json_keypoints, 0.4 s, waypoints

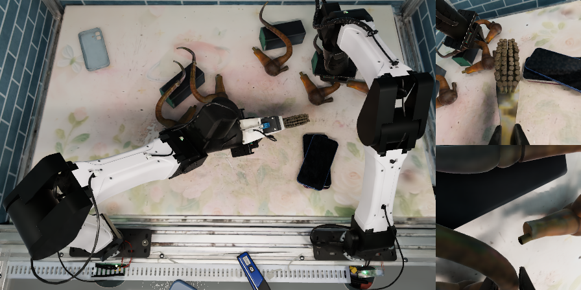R 443 -300 56, 1 -35 -93, -32 -89 33, 21. L 259 -74 150, 37 -78 -50, -92 -23 -32, 14. Camera -30 22 843, 34 2 -94, 1 -100 -1
{"right": {"points": [442.4, -257.9, 167.9, 449.9, -282.1, 48.8, 436.8, -318.8, 62.6]}, "left": {"points": [215.2, 19.4, 209.8, 243.7, -78.3, 144.1, 274.9, -70.6, 154.9]}}

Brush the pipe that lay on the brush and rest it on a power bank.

{"right": {"points": [442.3, -256.5, 167.0, 451.4, -271.5, 44.6, 433.0, -324.8, 64.3]}, "left": {"points": [215.2, 19.4, 209.8, 250.1, -76.8, 146.3, 268.5, -72.2, 152.7]}}
